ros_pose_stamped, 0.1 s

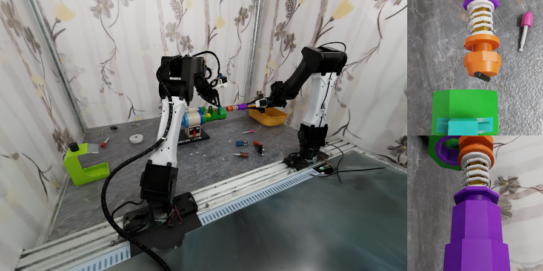R 381 -274 129, 53 82 -23, 41 -2 91, 16. L 389 -81 164, -2 -63 -78, -100 2 1, 34. Camera -328 326 430, 80 -37 -48, -42 -91 0
right_pose: {position: {x: 0.3807, y: -0.2735, z: 0.1287}, orientation: {x: 0.355, y: 0.698, z: 0.618, w: 0.067}}
right_gripper: {position: 0.0160}
left_pose: {position: {x: 0.3893, y: -0.0806, z: 0.1636}, orientation: {x: 0.661, y: -0.672, z: 0.231, w: 0.239}}
left_gripper: {position: 0.0342}

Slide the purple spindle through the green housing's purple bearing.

right_pose: {position: {x: 0.3877, y: -0.2729, z: 0.1202}, orientation: {x: 0.372, y: 0.705, z: 0.601, w: 0.052}}
right_gripper: {position: 0.0000}
left_pose: {position: {x: 0.3960, y: -0.0914, z: 0.1613}, orientation: {x: 0.658, y: -0.671, z: 0.248, w: 0.236}}
left_gripper: {position: 0.0337}
